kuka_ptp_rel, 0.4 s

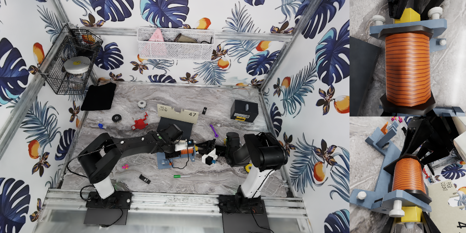R joints 8 105 20 48 -65 -93, 261 -113 54, 21 95 -25, 57 9 82, 33. L joints -50 99 57 -21 4 33, 246 -2 55, 24 -39 -89, -97 -16 -19, 26. Camera -144 17 936, 56 0 -83, 3 -100 2

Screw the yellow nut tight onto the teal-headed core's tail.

R: PTP_REL {A1 0.05, A2 0.31, A3 -0.33, A4 1.44, A5 0.90, A6 0.52}
R: GRIP(43.4)
L: PTP_REL {A1 1.33, A2 0.93, A3 1.74, A4 -2.64, A5 3.51, A6 0.20}
L: GRIP(41.7)
